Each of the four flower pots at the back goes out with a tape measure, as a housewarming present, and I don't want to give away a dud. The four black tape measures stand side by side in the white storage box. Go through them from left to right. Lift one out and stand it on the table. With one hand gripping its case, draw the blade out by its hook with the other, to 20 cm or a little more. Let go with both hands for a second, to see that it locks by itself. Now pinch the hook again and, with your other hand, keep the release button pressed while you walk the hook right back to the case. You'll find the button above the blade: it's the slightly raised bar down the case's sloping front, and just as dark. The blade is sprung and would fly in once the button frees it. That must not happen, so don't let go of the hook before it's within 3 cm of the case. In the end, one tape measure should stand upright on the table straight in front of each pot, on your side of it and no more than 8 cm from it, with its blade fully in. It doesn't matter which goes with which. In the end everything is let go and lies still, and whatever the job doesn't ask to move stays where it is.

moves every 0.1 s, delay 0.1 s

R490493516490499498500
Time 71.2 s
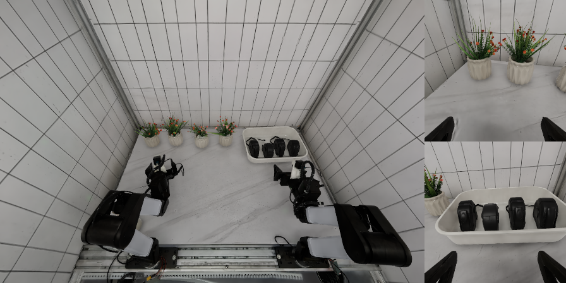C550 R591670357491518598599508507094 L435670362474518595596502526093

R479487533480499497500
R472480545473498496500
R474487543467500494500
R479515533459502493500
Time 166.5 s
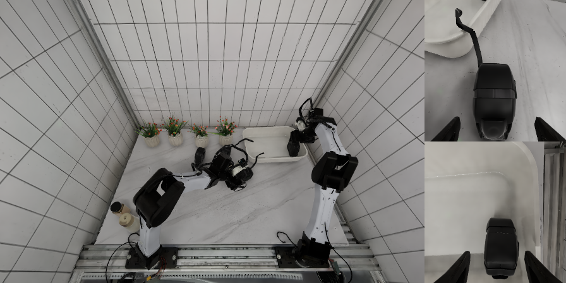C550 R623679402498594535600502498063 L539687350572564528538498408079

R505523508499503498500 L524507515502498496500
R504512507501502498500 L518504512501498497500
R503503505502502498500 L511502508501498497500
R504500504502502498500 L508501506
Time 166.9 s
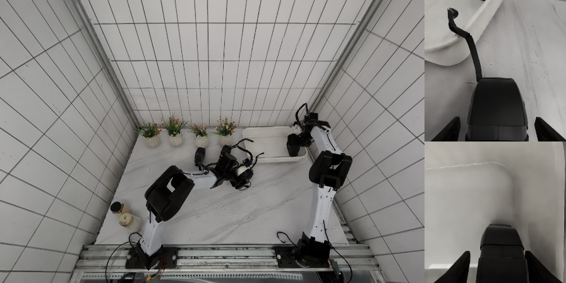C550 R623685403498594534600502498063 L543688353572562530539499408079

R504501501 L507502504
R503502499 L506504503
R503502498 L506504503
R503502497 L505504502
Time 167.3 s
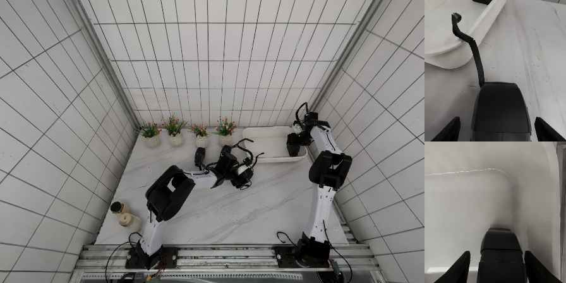C550 R623685404499594535600502498063 L544688354573561531540499408079

R503501498499502499468 L504501501499500499460
R502499499500501499468 L502498501500500499460
R502497500500501499483 L501498501500500500471
R501498500500500500488 L500498501500500500486
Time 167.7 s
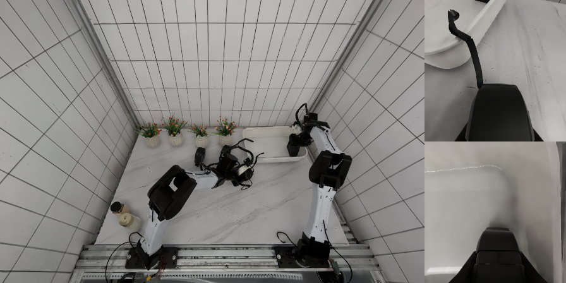C550 R624686404500594534600501496043 L545689354573561531540498408045

R500497500500500500488 L501498501500500500486
R500497500500500500488 L501498501500500500486
R500489501 L501478501
R500481503 L500457501
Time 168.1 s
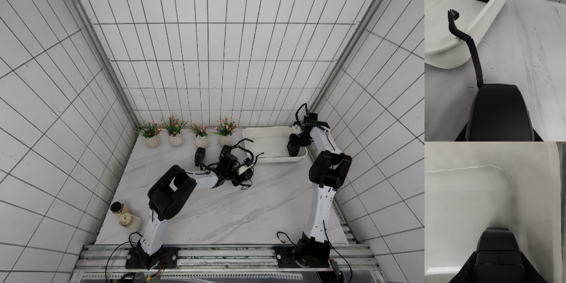C550 R624686403500594533600501496043 L545689354572562530540498408045

R500466505504500499490 L494443500501496499490
R500452507510500499490 L488429499503492497490
R500439506514500499490 L471426498505481495490
R500423507519499499490 L458427499508472493490
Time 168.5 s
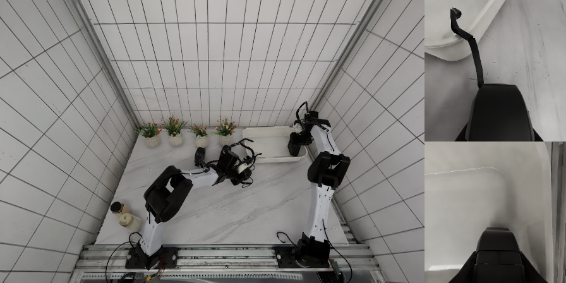C550 R624684403500595532600501495043 L541682353566568532547496412045

R500406509524499498490 L443439498508464494490
R499396511528499498490 L434452500507460495490
R499414513525499499490 L428463504506463496490
R499437513520498499490 L424468506507466495490
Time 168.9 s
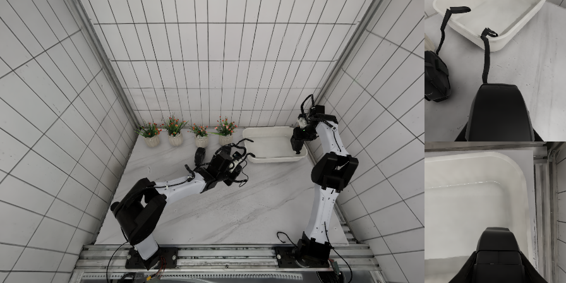C550 R623665404502589545600500495043 L523672349551567554573499432045

R500460511514498500490 L418471508507471495490
R501472509511498500490 L412472511508472495490
R501473509510499500490 L409473512509473496490
R501472509510499500490 L411474510509475496490
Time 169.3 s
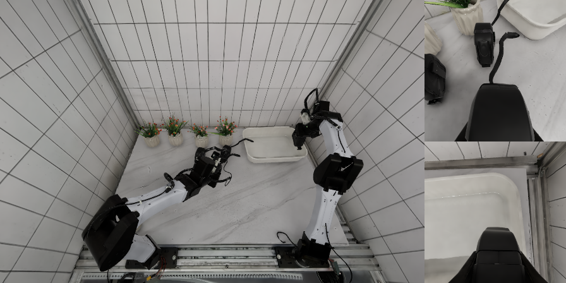C550 R623663404501588548600501496043 L493670350532567567591500458045

R502470509511499499490 L414477506509477497490
R502471508510499499490 L414479505508479497490
R502474506508499499490 L418482505508480498490
R500483503505499499490 L422483505507482499490
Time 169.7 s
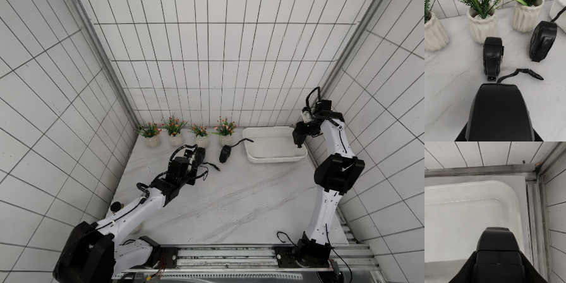C550 R624657406501584554600501496043 L464668351513566574599499483045

R500493502 L433484511507486500490
L440485517507489500490
R499502501 L456485529508493500490
L469485541508496500490
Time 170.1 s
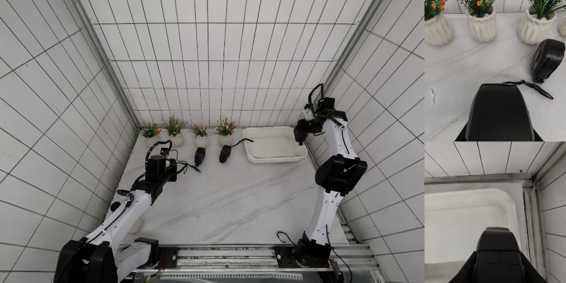C550 R624655406501583556600501496043 L444669353501568573600499500045

R500502501 L486479560510501501490
R500503500 L496468574515503500490
R499504500 L499462581518503501490
R499506499 L499463580518502501490
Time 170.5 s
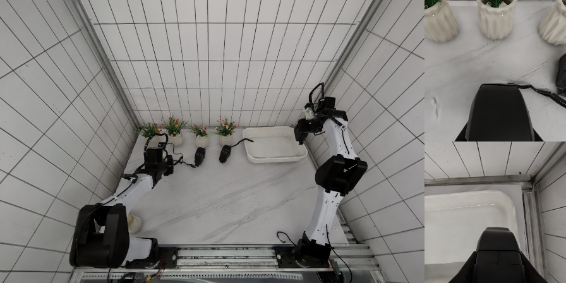C550 R624654407501582557600501496043 L442674369501572570600499501045

R499506499 L497474571516501501490
R500506499 L497486563515501501490
R500506499 L496485542514501501490
R500505499 L496478526513501501490
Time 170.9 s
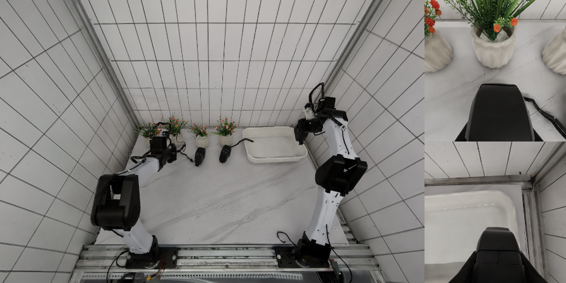C550 R624654407501582557600501497043 L442679386501570571600499500045

R500505499 L496467518514501501490
R500505499 L496462518515501501490
R500505499 L495462517514501501490
R500505499 L495463517514501501490
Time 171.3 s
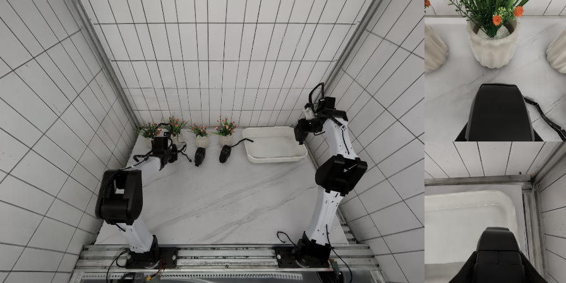C550 R624654407501582557600501497043 L442680386501570571600499500045

R501505499 L496465515513500501490
R501505499 L497468513512500500490
R500505499 L500474509509500500490
R500504500 L500481506506500500490
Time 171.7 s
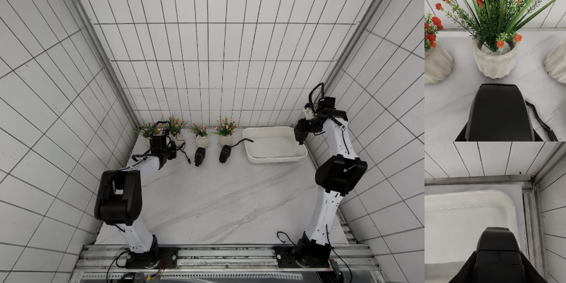C550 R624654407501583556600501497043 L441674390501564577600499499045

R500504500 L500489503503500500490
R500504500
R500504500 L500504498
R501503500 L500505497
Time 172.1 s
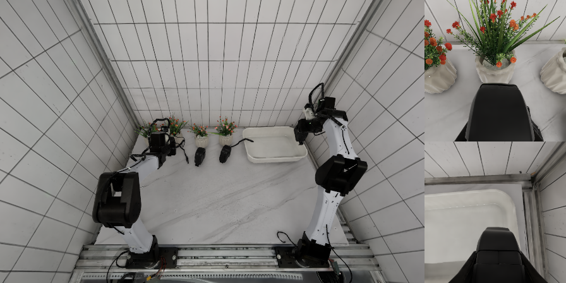C550 R624654407501583556600501497043 L441670391501560580600499499045

R501503500 L500505498
R500503500 L500505498
R500503501 L500505498
R500502500 L500505498
R501502501 L500505498
R500501501 L500505498
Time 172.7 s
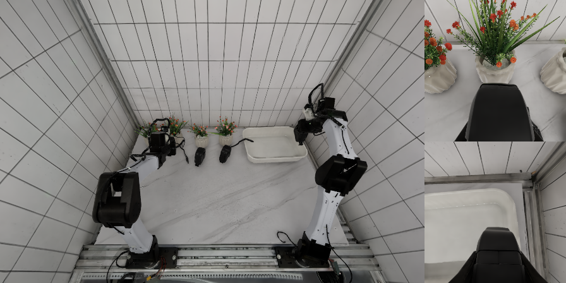C550 R624655406501583556600501497043 L441670391501560580600499499045

L500505498
L500504498
L500504498
L500503499
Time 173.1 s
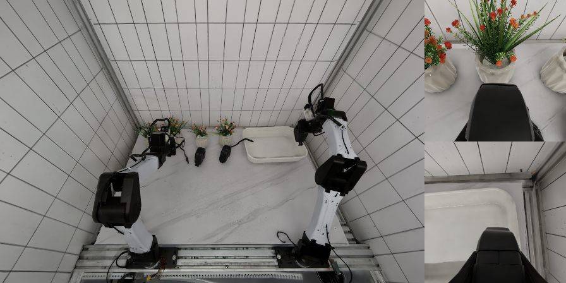C550 R624655406501583555600501497043 L441670391501561579600499499045

L500503499
L500502499
L500502499
L500516499
L500530499
L500541499
L500549500
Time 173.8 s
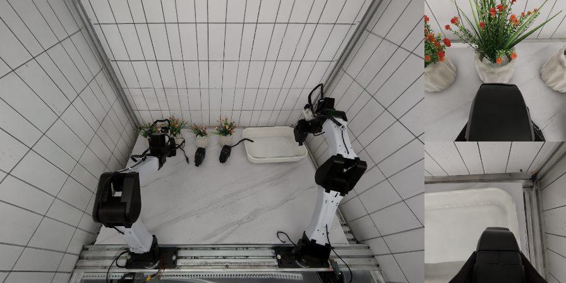C550 R624655406501583555600501497043 L441674390501561579600499499045

R496497492 L500546501
R491495483 L499536502
R481491466500507500490 L500524503503500500490
R474472455502513500490 L500518503504500500490
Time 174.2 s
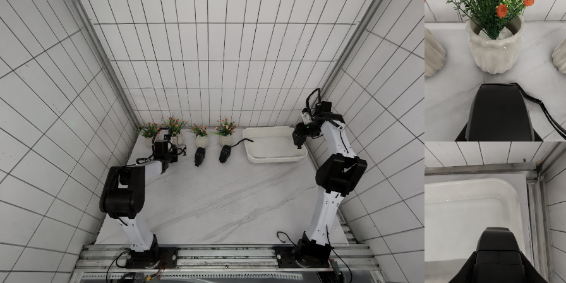C550 R622666401500588547600502495043 L441686389501564577600499499045

R466454449506520500490 L500512503503500500490
R463446448509525500490 L499510502
R465456443507530500490 L499510501
R468471438504533502490 L499510500
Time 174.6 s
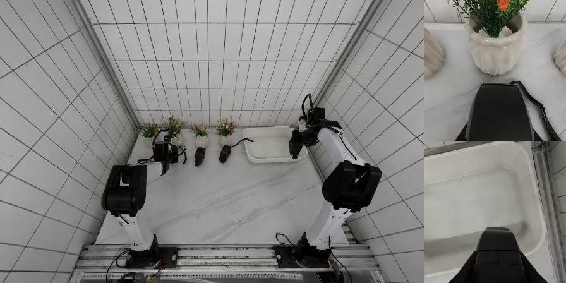C550 R608657383508588547598502479043 L441687390501561579600499500045

R470484438500535502490 L500511499
R470493438498536503490 L500511499
R463500448497536502490 L500511498499500500540
R458507456496535502490 L500508498499500500540
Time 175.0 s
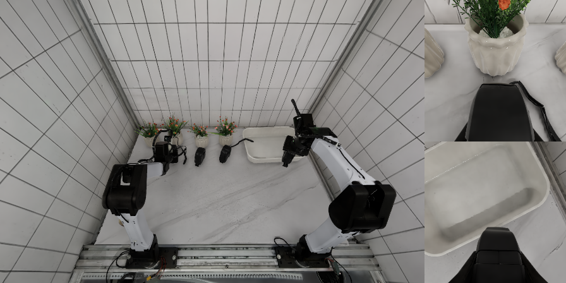C550 R593655367517589542589504454043 L441687391501560580600499500059

R453515467496535501490 L500497486498500500527
R452522474495535500490 L500495469493500500500
R452529480493536499490 L499487458492500500500
R451529485494536498490 L500477456493500500500
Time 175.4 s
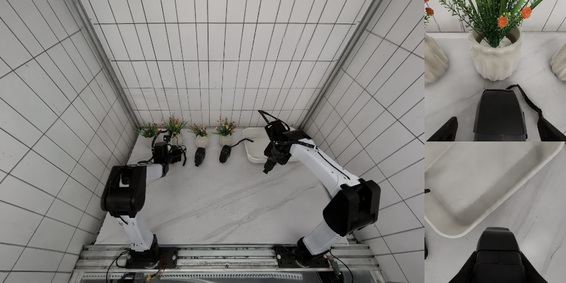C550 R571662360522592532574505433043 L441682388501556583600499500085

R452524485495536498490 L499480451492500500500
R452521483496535497490 L499492444490500500500
R464520482496531496490 L499506430487500500500
R474522481495527495490 L499513421486500500500
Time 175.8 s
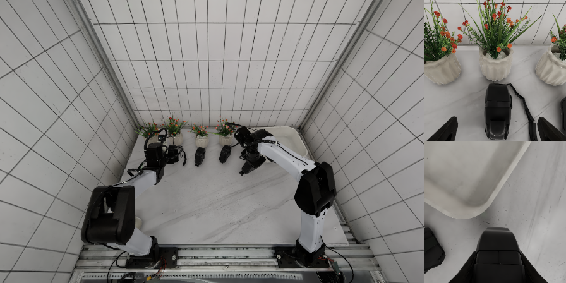C550 R548673361525594523554507416043 L441668376501551586600499500085

R495526479494520494490 L511518425487506500500
R509528481494514493490 L522521434488510500500
R517518483495509493490 L544530452489520500490
R517510485495506492490 L561538463489528500490
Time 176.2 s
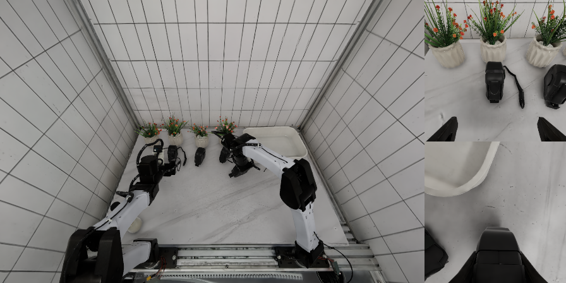C550 R542681359527595518542505409043 L444665359506550586600499493081

R516503487495504493490 L573540471491534500488
R515501488495503493490 L575536475494535500493
R516501487495503492490 L576531478496536499489
R517501486494502492490 L575528478498536499492
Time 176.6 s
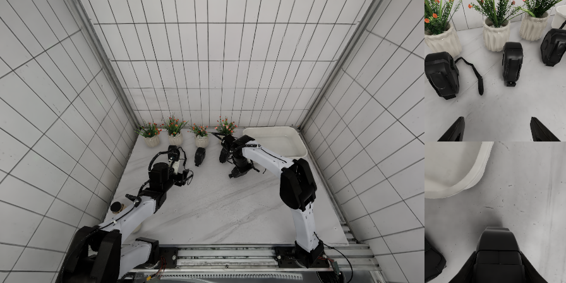C550 R542682359527595519540507408043 L468674353536553577591498460066

R516500486494502492490 L575526478499536499489
R516500487494501492490 L575525477500536499493
R514500489495501493490 L575523477500537499490
R510500492497500495490 L575518480502537498493
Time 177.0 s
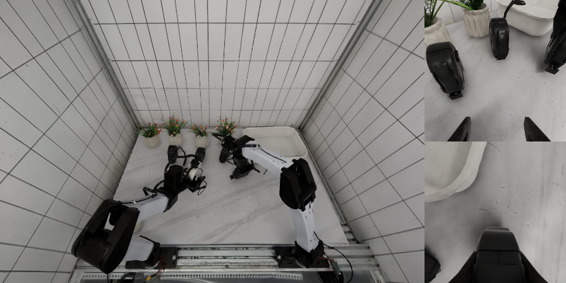C550 R544682357531594515539502408043 L491682348561552560571497430052

R507505495498500497490 L572513484503534497490
R504511498 L568514484503532497493
R501513500 L555523488500523499500
R498514503 L543531493498516500500
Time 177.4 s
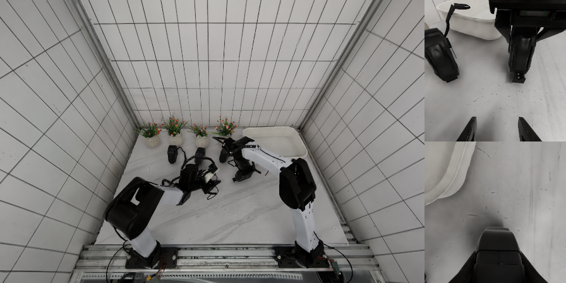C550 R547685354535593511538497408043 L512686347579546541546500411043

R496510504 L525527493497509501500
R496506505 L512518492496505502500
R496504505 L505509491497503502500
R496504505 L504507491496503502500
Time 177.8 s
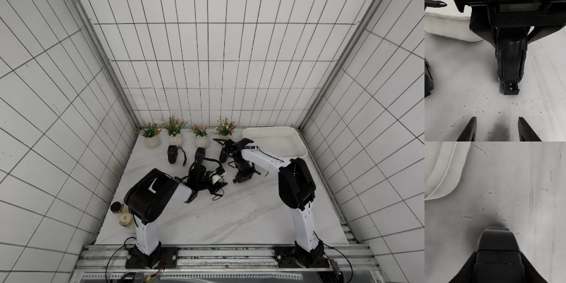C550 R547686354535593511538497408043 L517690348581544538542501409043

R496504505 L503509490495503503500
R496504505 L503511490494503503500
R496504505 L502511490494503503500
R496504504 L500510492495502503500
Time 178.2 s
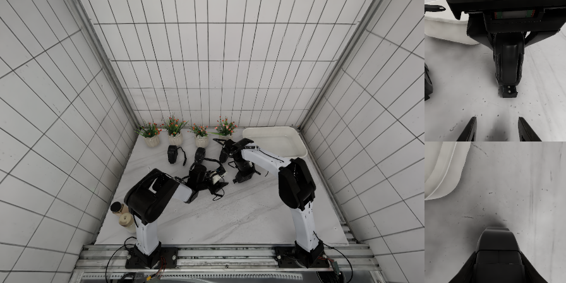C550 R547686354535593511538497408043 L519690347582544536540500408043

R497504503 L499510494495501503500
R497504503 L498508496497500502500
R497503503 L499505498
R497503503 L499502500
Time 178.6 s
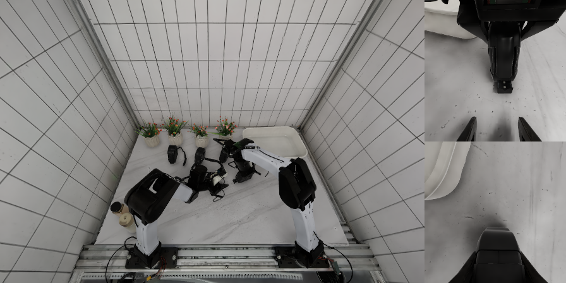C550 R547686354535593511538497408043 L518692345582547534539498408043

R496503503 L500502500
R497503503 L500502500
R497503503
R497503503
R497503503
R497503503
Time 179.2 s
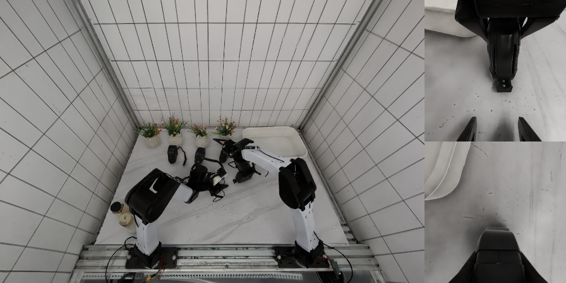C550 R547686354535593512538497408043 L518693345581547533539498408043

R497503503
R496503503 L512504502
R496503503 L525509504
R497503503 L531509506
R497503503 L529505510
R497503503 L518503511500496500500
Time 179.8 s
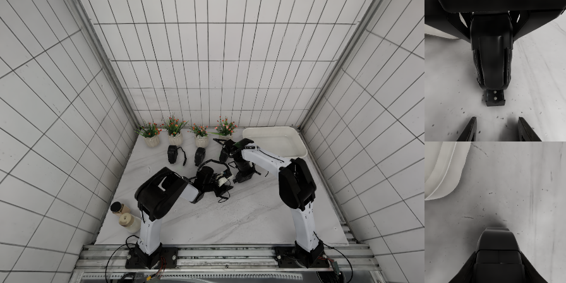C550 R547686354535593512538497408043 L528696345583547531536499407043

R497503503 L511503511499496500500
R497503503 L504503508498496500500
R497503503 L500504505498497501500
R496503503 L498504503498497501500
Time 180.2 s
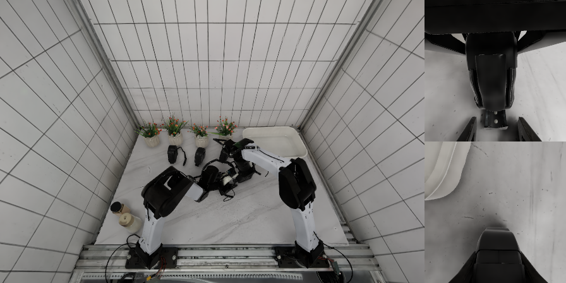C550 R547686354535593512538497408043 L531696347583546532537499407043

R497503503 L498503503498497501500
R497503503 L498503503498497501468
R497503503 L498504503498498501468
R497503503 L498504501499498501484
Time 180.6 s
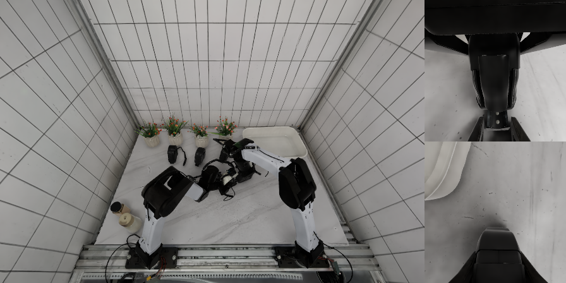C550 R547686354535593512538497408043 L531696348582546534538499408023

R496503503 L499504500498499501488
R497503503 L499503500498499501488
R497503503 L499503500498499501488
R497503503 L492504497
R497503502 L486504494
R497503503 L470503487
R497503503 L455503479
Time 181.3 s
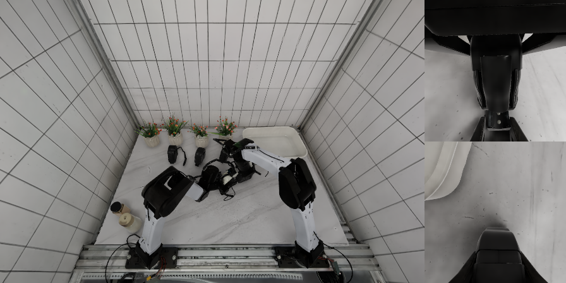C550 R547686355535593512539497408043 L530696347582546534539499408023

R497503502 L442503473
R497503502 L439503471
R498503502 L439503472
R498503501 L440502472
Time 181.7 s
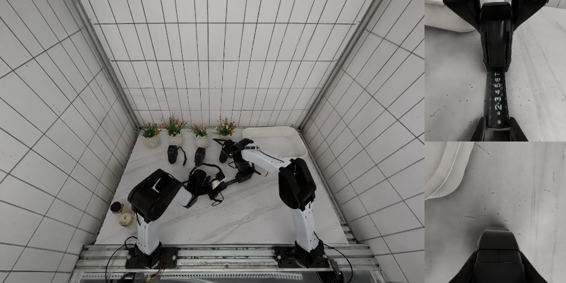C550 R547686355535593513540497408043 L513696340582546534540498408023

R498503501 L440502472
R498503502 L440502472
R498503502 L441502473
R498502502 L443501473
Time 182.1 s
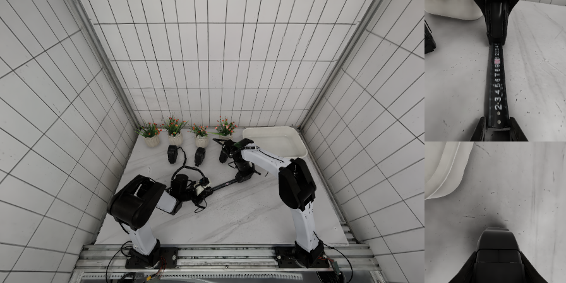C550 R547686355535593512539498408043 L495695333582546533539496408023

R498502502 L453501476
R498502502 L462501480
R498502502 L477501486
R498502502 L487501490
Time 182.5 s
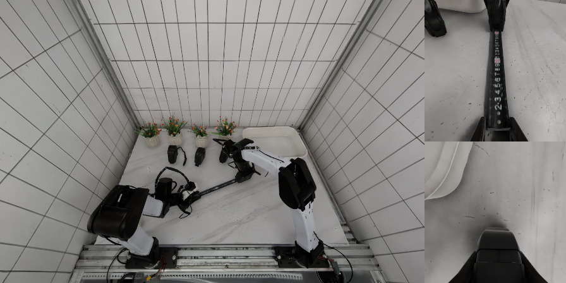C550 R547686355535593512539498408043 L483695328582546533539496408023

R498502502 L493501493
R498502502 L494501493
R498502502 L494501493
R498502502 L495501493
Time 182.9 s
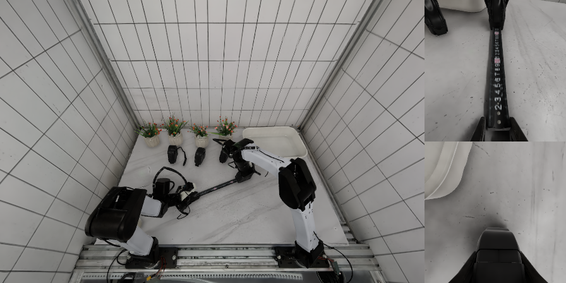C550 R547686355535593512539498408043 L482695328582546533539496408023

R498502502 L496501494
R498502502 L498501496
R498502502 L499501497
R498502502 L500501498
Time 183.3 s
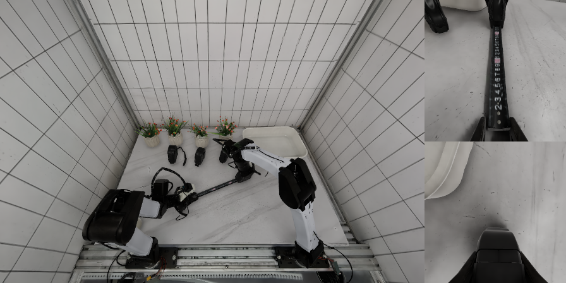C550 R547686355535593512539498408043 L481695327582547533539496408023

R498502502 L500501498
R498502501 L501501498
R498502501
R498502501
R498502501
R498502501
R498502501501501501528 L501501499501501500536
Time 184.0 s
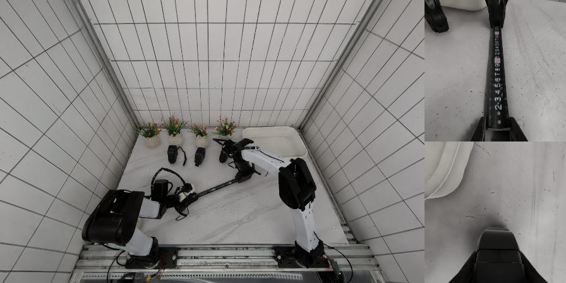C550 R547686355535593513540498408043 L480695327582547533540496408023

R498502501501501501528 L500501499502501500536
R499501500500501500518 L500500502500499500523
R503498493496501498500 L499500505497498500500
R504497493496500498500 L499500505497498499500
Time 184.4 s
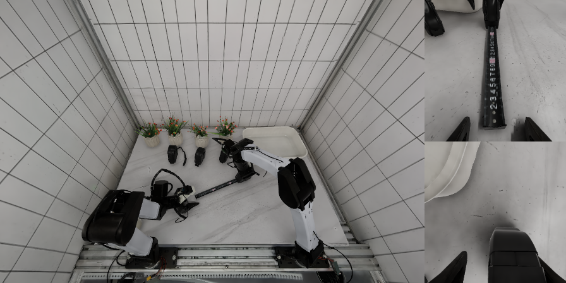C550 R545688357532593516538502408070 L481695325583546532536500407057

R503496494497500498500 L499500505497497499500
R500484492497500499513 L500500504498498500500
R497474492497500499513 L500500504
R495473492498498499517 L500499504
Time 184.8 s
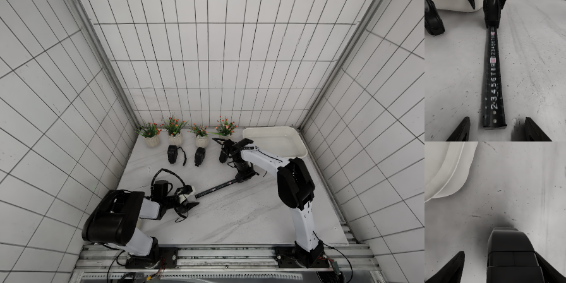C550 R545686357533593515538502407082 L481696326582547533537499407057

R497477491497497499511 L500500502
R499485488495492499506 L500500500
R499485489495486501500
R499484491495478503500
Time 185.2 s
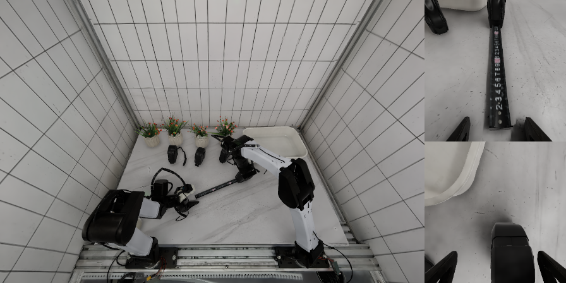C550 R545682357533593515541500409093 L480696327582547534539499408057

R499482491495471505500
R498479494495463507500
R496478497495456509500
R496481499494454510500
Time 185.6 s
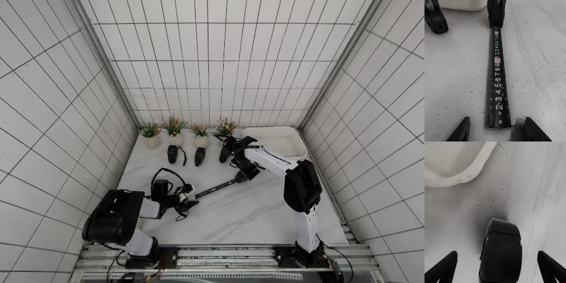C550 R545679354525595517565496424093 L480696327582547534539499408057

R496484499494453510500
R494486498495455510500
R493486497495457510500
R492485497496458510500
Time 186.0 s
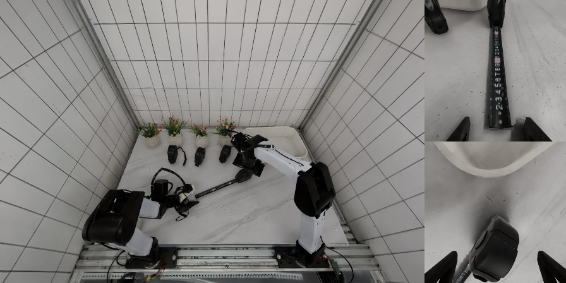C550 R547677354512598516589497455093 L480696327582547534539499408057

R493485497497459510500
R493485496497460510500
R494485495497461509500
R493486495497460510500
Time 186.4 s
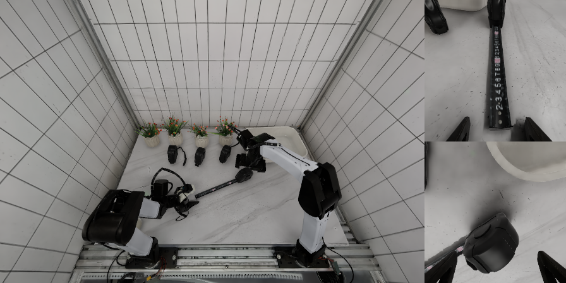C550 R547676355500599511599501488093 L480696327582547534539499408057

R492486495497459510500
R491487496497459511500
R491488497497459511500
R491491496498469509500
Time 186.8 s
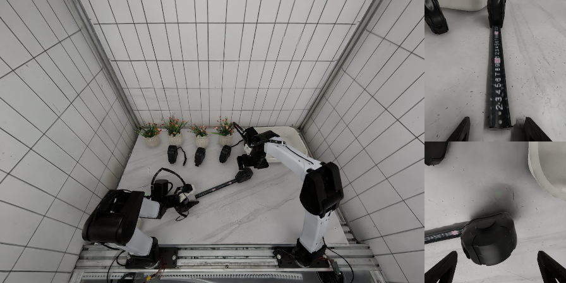C550 R547674355491599506597508522093 L480696327582547534539499408057

R491496495498479507500
R492498494498488505500
R492498496499492505500
R493498497499494504500
